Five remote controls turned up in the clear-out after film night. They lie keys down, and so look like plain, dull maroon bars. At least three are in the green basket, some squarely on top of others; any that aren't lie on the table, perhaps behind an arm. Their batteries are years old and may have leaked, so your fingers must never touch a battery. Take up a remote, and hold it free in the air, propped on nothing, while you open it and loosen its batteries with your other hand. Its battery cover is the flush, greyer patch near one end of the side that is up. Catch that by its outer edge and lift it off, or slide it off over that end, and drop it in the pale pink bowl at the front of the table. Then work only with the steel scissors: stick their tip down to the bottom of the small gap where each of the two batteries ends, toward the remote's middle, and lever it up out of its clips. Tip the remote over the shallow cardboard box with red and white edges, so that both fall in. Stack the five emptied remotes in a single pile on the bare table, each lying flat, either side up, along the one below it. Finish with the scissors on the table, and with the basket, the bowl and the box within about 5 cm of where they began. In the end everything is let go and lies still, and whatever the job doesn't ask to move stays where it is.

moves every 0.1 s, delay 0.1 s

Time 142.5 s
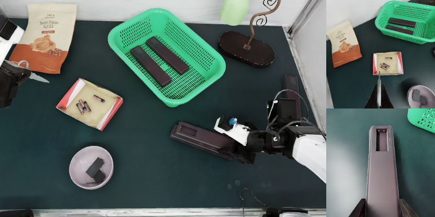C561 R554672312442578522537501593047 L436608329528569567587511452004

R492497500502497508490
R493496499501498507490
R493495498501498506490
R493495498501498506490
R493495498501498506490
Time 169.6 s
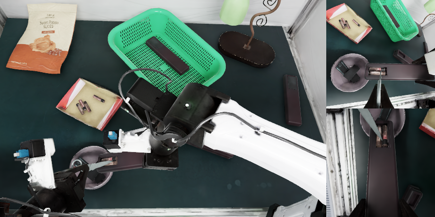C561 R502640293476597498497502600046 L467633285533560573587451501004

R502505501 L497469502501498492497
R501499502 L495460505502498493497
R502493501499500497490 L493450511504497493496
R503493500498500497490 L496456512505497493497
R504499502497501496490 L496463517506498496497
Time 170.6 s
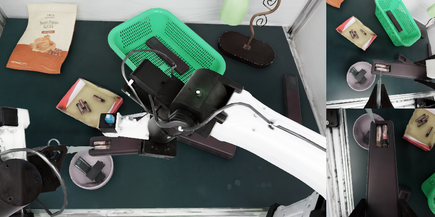C561 R499632298469595505502496600046 L458618291529567569590457504004

R495512509496505500490 L508466525510510497497
R492512512496505501490 L508468528511510497497
R490515515497506502490 L509471532511510499497
R488516517497506503490 L510472535512511500497
R486520519497507505490 L509473541514513501497
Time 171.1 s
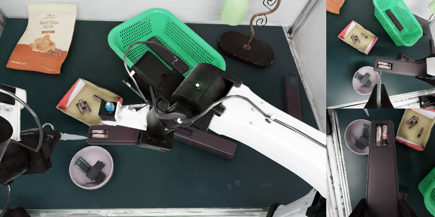C561 R498632303466594507509495599046 L455615296530570565592461499004

R484525522497508506490 L506474546515514502497
R482533525497510507490 L505477552517515504497
R481539527496511507490 L505478556518517506497
R482539524496510507490 L505478553519516506497
R482540525497511508490 L504480554520516508497
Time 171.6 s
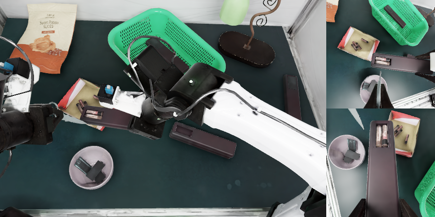C561 R492636314457589515523494597046 L453619310533574558594470485004

R481542526498511510490 L504483555521517509497
R482541524499511510490 L502483553521515509497
R482544523499512511490 L504488553522515510497
R483545522500513512490 L507494552522515512497
R486539519500511511490 L507493547521512510497
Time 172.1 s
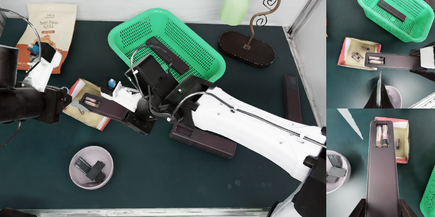C561 R486647322449583523537497593046 L454625323536577553592481464004

R489537517500509508490 L504499541519508508497
R491534515501507506490 L502503534518504506497
R493533512500505504490 L501504530516502504497
R497534509499503502490 L500501530516500503497
R499532506 L500497530516499502497
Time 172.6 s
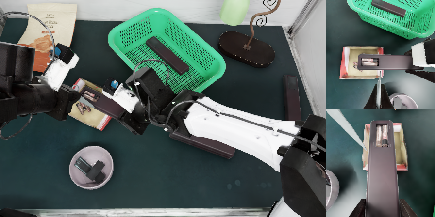C561 R482656327443577530546499589046 L456633329537577552587491452004

R501529504499502500490 L500493528515499502497
R502525501 L500491526514498501497
R503523500 L501490524514497501497
R503522499498501498490 L501492521513496500497
R503522498497500497490 L501493520513496500497
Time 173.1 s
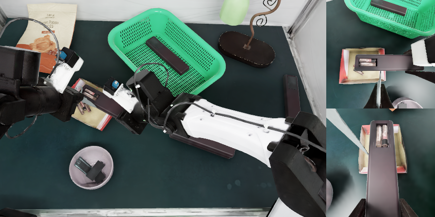C561 R481658329442575532547499588046 L456637331537576553586493449004

R504523497497500497490 L501491520513496500497
R505524497497500497490 L501488520513496500497
R505521497497500497490 L501484521513496500497
R503513498498500498490 L500482521513495500497
R501503500 L500482521513495500497
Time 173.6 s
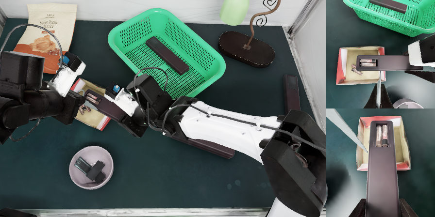C561 R482664329444577530548500588046 L457640331538576553586493449004

L499482521513495500497
R500498500 L498483521512495500497
L498484519511495500497
L499486515509496500497
L500488512508498499497
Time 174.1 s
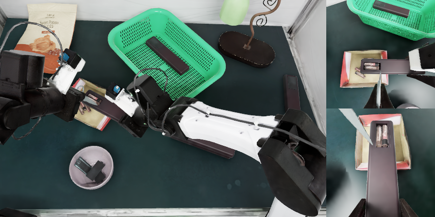C561 R482664329444577530548500588046 L457639333535574558587497451004

R500498499 L501490509506499499497
R499498499 L501493505504500499497
R500498499 L500496502
R500498499 L500498500
R500498499
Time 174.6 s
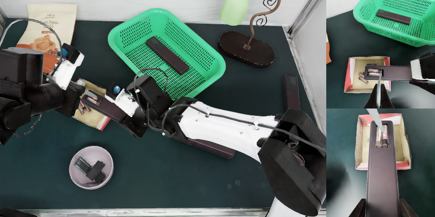C561 R482665329444577530548500588046 L457636336535570563588499452004

R500498500
R499498500
R499498500
R500498500
R500498500 L501501498
R500498500 L501501498
R500498500
R500498500
R500498500
R500498500
R500498500
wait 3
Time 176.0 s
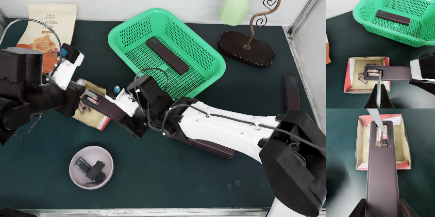C561 R482664329444577530548500588046 L457636336535570562588499452004

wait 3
L499505501
L499509501
L498511501
L499507503
L499503505503500499497
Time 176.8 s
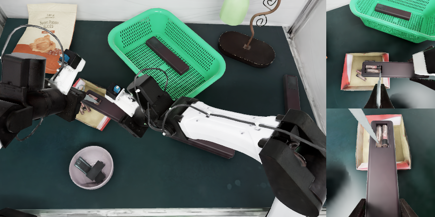C561 R482664329444577530548500588046 L457640334535572560587498451004

L499502507504499499497
L499501507504499499497
L499502507503499499497
R498499500 L498502507
R497499500 L498502506
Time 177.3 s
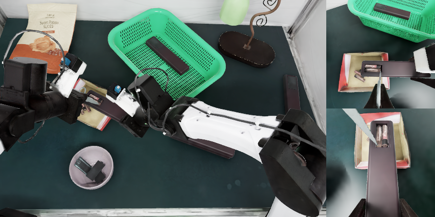C561 R483665329445578530548500588046 L457642334536571560587498451004

R497499500 L497502506
R497498500 L497501505
R497499500 L497501505
R497499500 L497501505
R497498500 L497501505
R497499500 L497501505
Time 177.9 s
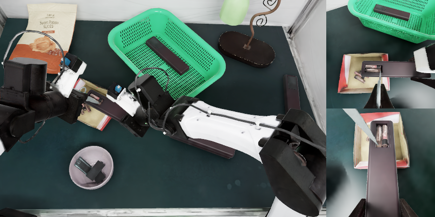C561 R483665329445578530549500587046 L457642335537570561587498451004

R498499500 L498502504
R498499500 L498502502
L499503501
L499502500
L499502500
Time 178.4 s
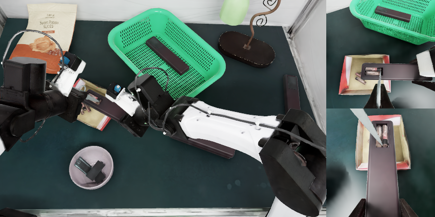C561 R482664329443577530548501588046 L457642336537569562587498451004

L499502500
hold
L501501499
L504501497
L505501496
L505501496
L507500495
L508500494
L508500494
L508500493
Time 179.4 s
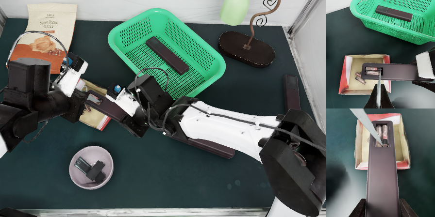C561 R483664329444577530548500588046 L458642336534570563588500452004

L508500493
R499499501 L508500493
R498498501 L506502492
R498498502 L504503491
R498498501 L503503491
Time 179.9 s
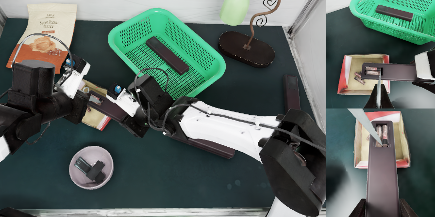C561 R483665329445578530548500588046 L459643335533570564588501453004

R497498501 L504503492
R497498501 L504502492498502499497
R497498501 L504502492498502499497
R498498501 L504502492498502499497
R498498501 L504502492497502499497
R498498501 L504502493497502499497
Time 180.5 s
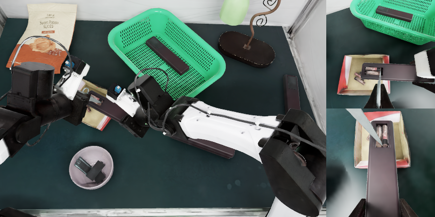C561 R483665329445578530548500588046 L458643335534569564588501453004

R498498502 L504502493497502499497
R498498502 L503503494497501499497
R499498502 L503503495
R499499502 L502503496
L503501498
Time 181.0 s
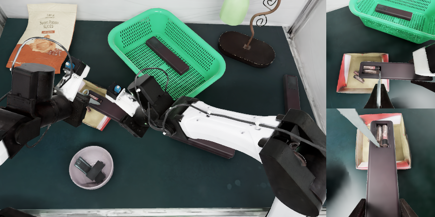C561 R483664329444577530548501588046 L458644334533570563588500453004

L504499499
L504499499
L504499499
L504499499
L504499499
L503499499
L503499499
L503499499
L503499499
L503499499
L503499499
L503499499
L503499499
L500501503
L497503507499501497497
L496504508499502497497
L495504508
L496502505502501503497
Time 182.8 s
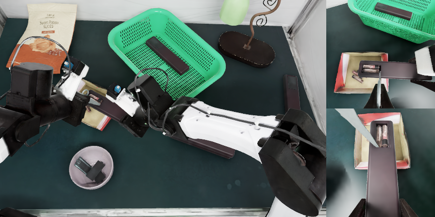C561 R483665329445577530548500588046 L458645334536570562588497453004

R499497499 L498500503504501506497
R499497499 L500501499507500511497
R499497499 L500501496509499514497
R498497500 L502501495513499518497
R497496501 L502501495515498521497
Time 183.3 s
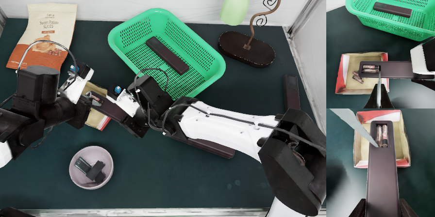C561 R483665329445578530548500588046 L460645334533570563587503451004

R498496501 L500501497515498519497
R497495502 L498501499513498517497
R497495503 L495500502512498514497
R497495503 L494500503511498513497
R497495503 L492499504510498511497
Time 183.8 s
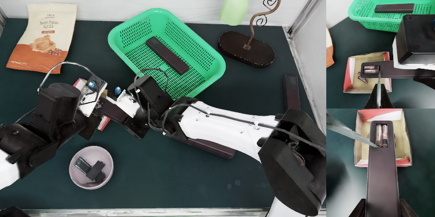C561 R484666328446579529548500588046 L463647330522565572584526451004

R497495502 L491499504509497510497
R496495502 L491499504508497510497
R497495502 L491499505508497510497
R497495502 L490499505507497510497
R497496501 L490500505507497509497
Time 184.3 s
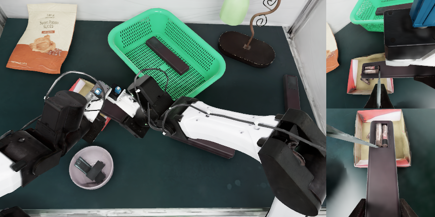C561 R483665329446578530548500588046 L464647330519562576581534452004

R497496501 L490500504507496508497
R497496500 L490501504507496508497
R498497500 L490501504506496508497
R498497500 L490501504506496508497
R498497500 L490500504505496507497
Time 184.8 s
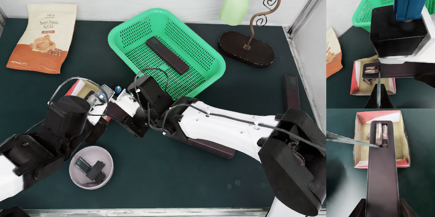C561 R483665329445578530549500587046 L464647329517559579578540453004

R499498500 L489500504504496506497
R499498500 L488497506498495500497
R499498499 L487494508493495494497
L488492509488495489497
L491491508484495486497
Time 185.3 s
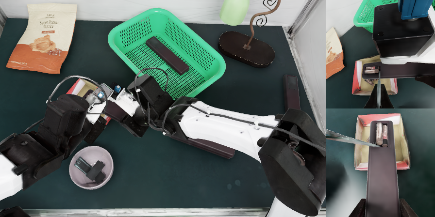C561 R482664330444577531548500588046 L463646330517560578580538453004

R503502497 L492494506483497483497
R504504497498500497490 L492497504483498481497
R505504497498500497490 L492498503484499479497
R505504497498500497490 L493499504485500479497
R505504498498500497490 L497500503489501484497
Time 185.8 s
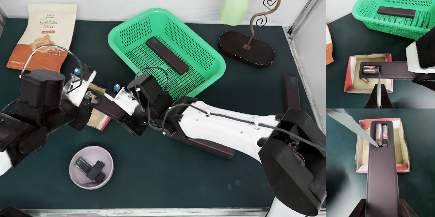C561 R481663330442576531548501588046 L459643333528568568588511453004

R504504498 L500499503492501489497
R503503499 L502497504496501494497
R502501500 L502495507497501496497
L502493510499500497497
L503492513
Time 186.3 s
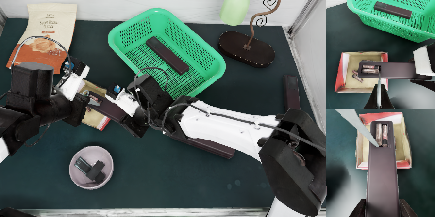C561 R483665329444578529548502588046 L459645334535571561588498452004

L502492511
L501492512
R498499499 L501492513
R498499499 L501491514
R497499498 L501492515502499498497
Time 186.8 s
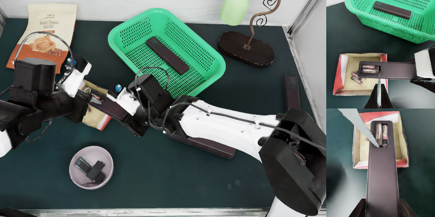C561 R484665330445578530549500587046 L460645336536572560588496452004

R496499497 L501492516502499498497
R496499497 L500492514503499498497
R496498497 L499491512503499498497
R496498497 L498491511504499499497
R496498497 L499491511504499499497
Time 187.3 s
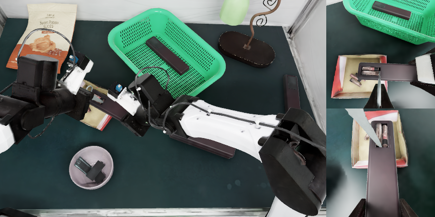C561 R484665330446578531549500587046 L460645337537572559587495452004

R496498498 L499491511504499499497
R496499498 L498491511504499499497
R496498498 L498491510503499499497
R498499499 L499492508503499499497
L499494506503499500497
L499495505
L499495505
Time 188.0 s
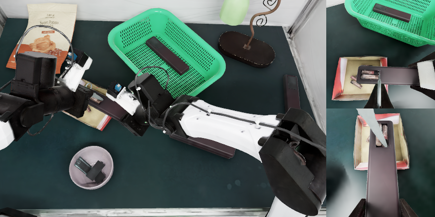C561 R483664330444577530549501587046 L460644339537571559587494452004

L499495505
R500501499 L500496504
R501502498 L500496504
R501502498 L500496504
R501502498 L500497504
R501502498 L500497503
R501502498 L499497503
R501502497 L499497503
R500502497 L500497502
R501502497 L500497502
R501502497 L499498502
R501502497 L500498502
R501502497 L500498502
R501502497 L499498502
R501502497 L498502497503500503497
R501502497 L498506492504500505497
R501502497 L499507489507500510497
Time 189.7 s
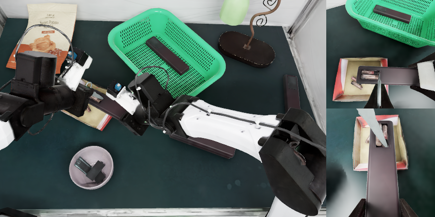C561 R483664330444577531549500587046 L460643339537571560588495452004

R501502497 L499508488510499514497
R501502497 L501509488512500517497
R501502497 L502510487514500519497
R501502497 L500511488515500519497
R500502498 L498512489515500518497
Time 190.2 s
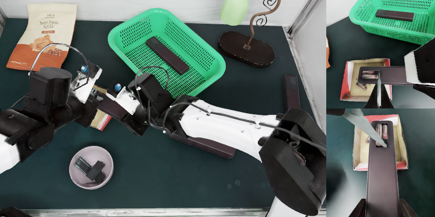C561 R483664330444577531549500587046 L463644336528566570587514452004

R500501498 L495511491514500516497
L493511492513500515497
L492510494511500513497
L490510495510500512497
L490509497506499509497
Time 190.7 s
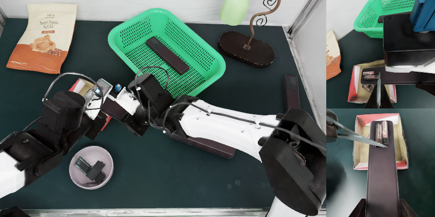C561 R483664330445577531549500587046 L465646333521555581581537454004

L489507498503498507497
L489502502495496501497
L489498504488495496497
R500502499 L491499503489496496497
R501502498 L492501501491497498497
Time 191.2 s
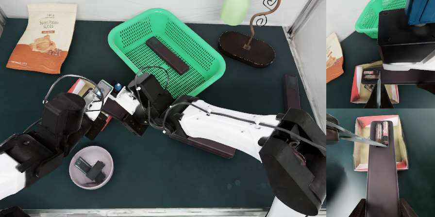C561 R482664330443576531549501587046 L464645334520555581580538454004

R503504497 L494506498494498499497
R503505497 L495506497495498500497
R503505497 L495506497496499500497
R503504498 L495506497496499501497
R503503499 L495505498497499501497
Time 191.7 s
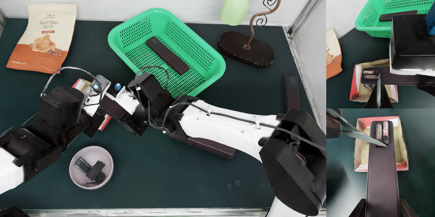C561 R482664330443576531549501587046 L464645334520558579582534454004

R502503500 L495504498497499501497
R502502501 L496504499
R501501501 L496503499
R501501501 L496503500
R501501502 L496503500
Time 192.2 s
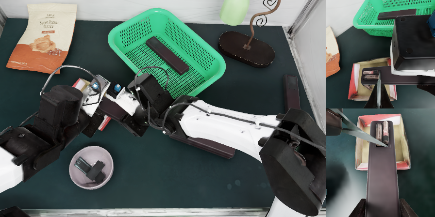C561 R482664329444577529548501588046 L464646333521559578582532453004

R501501502 L496503500
R501501502 L496503500
R501501502 L497502500
R501501502 L497503500
R501501502 L498502499
R501501502 L498502499
R501501502 L498502499
R501501502 L498502499
R501500502 L498502500
R501501502 L498502499
L498502499
L498502499
L498502500
L500494502494498501497
L502485504489496500497
R501500502 L500473501486497493497
R502501502 L497464496486498484497
R504504500 L496459487490500484497
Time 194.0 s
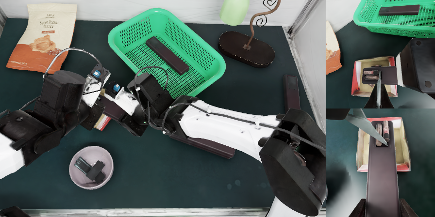C561 R481663329442576529546501589047 L462641335518567572584528453004

R506504501500503498490 L499458479493503488497
R508504505500504497490 L491471473493502489497
R509504507501505497490 L478483474491499488497
R508503507501505498490 L479496479491498490497
R506500506506505494490 L480493483492498488497
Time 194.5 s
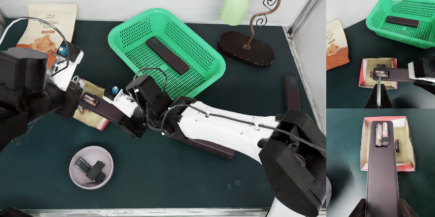C561 R481664328442577528545501589047 L453627333520567571590516460004

R504497505510506491490 L482486485493498485497
R503496505511506491490 L484482488495498485497
R500491503512504490490 L487472488497498484497
R499488506514504490490 L492467487497499484497
R499485508515505490490 L492465487497498483497
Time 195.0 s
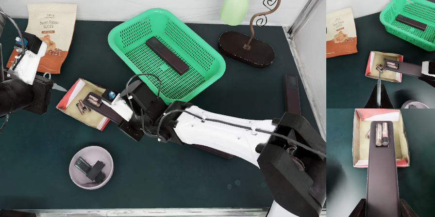C561 R483665328452580537549489586047 L441621332520569570595503470004

R498483509517505487490 L492465488497498483497
R499484509518505484490 L494470488496498483497
R500485509519505481490 L502483489495501486497
R502490509518506478490 L510494490495504489497
R505497508517506475490 L515502490496506492497
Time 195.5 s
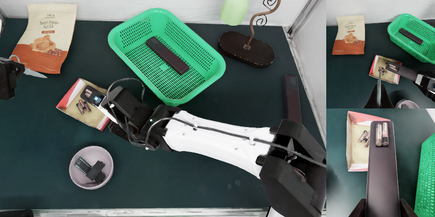C561 R481658329466577554549465580047 L433608331521565573598491480004

R508499507517507474490 L514502492497505493497
R509497507517506473490 L512500494498504494497
R509495507517505473490 L511500495499504494497
R508493507517505473490 L510499496499504495497
R509492507517504472490 L507499497500503497497
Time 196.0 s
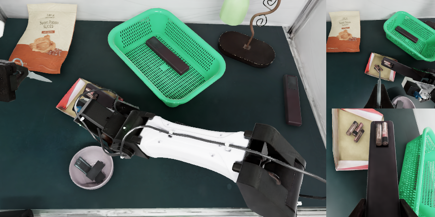C561 R480655330488572569538440570047 L435609329526567570597486478004

R509492506517504471490 L504499498
R509492505517503470490 L502499499
R509492505516502470490
R509492504516502469490
R509491504515501469490
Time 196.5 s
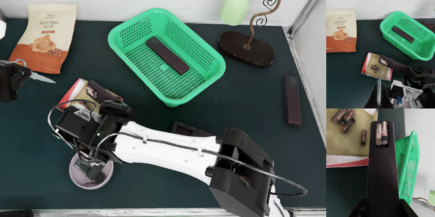C561 R479652330508560580519421558047 L436608329529566569596483476004

R508490503515501468490
R507490502515500468490
R506489502514499467490
R505490502513498466490
R504490502513497465490
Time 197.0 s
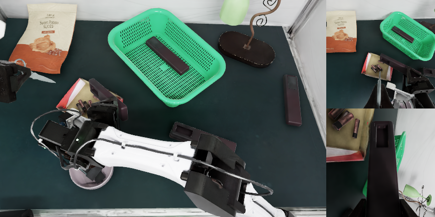C561 R477649331522545587494412547047 L436608329529566570596483476004

R503490501512496465490
R502490500512495465490
R502492500509497472490
R503493500508498480490
R503496500506499486490
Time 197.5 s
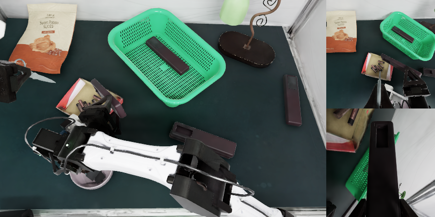C561 R476646332528530591467414538047 L436608329529566570596483476004

R505498500505500488490
R504499499505500490490
R504500499505500491490
R503501499504500492490
R503502499502500494490
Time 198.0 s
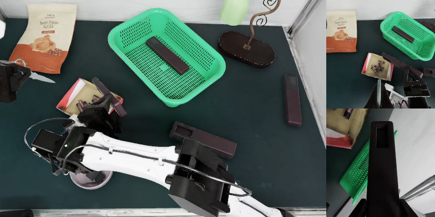C561 R477644332529525592461415535047 L436608329528566570596484476004

R502503500501500496490
R502502500
hold
hold
hold
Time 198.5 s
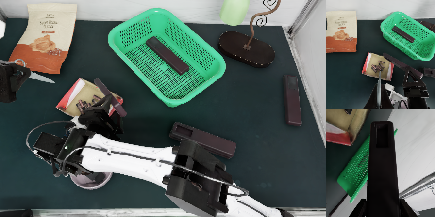C561 R477645332530522593456417534047 L436608329528566570596484476004

hold
hold
hold
R499498500
R499498500
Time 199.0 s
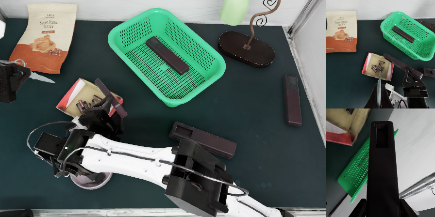C561 R477645332530522593456417534046 L436608329528566570596484476004

R507489496
R514480491
R520479487496500506490
R522476484492501514490
R524479483488501520490
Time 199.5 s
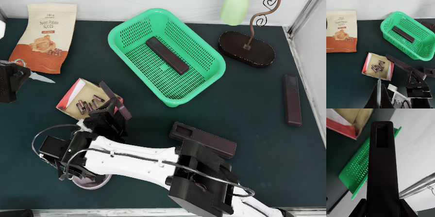C561 R481645330531523592455418535046 L436608329528566570596484476004

R524486482485501524490
R527494479483501525490
R527499477481501527490
R529501476481501527490
R529501476481501528490
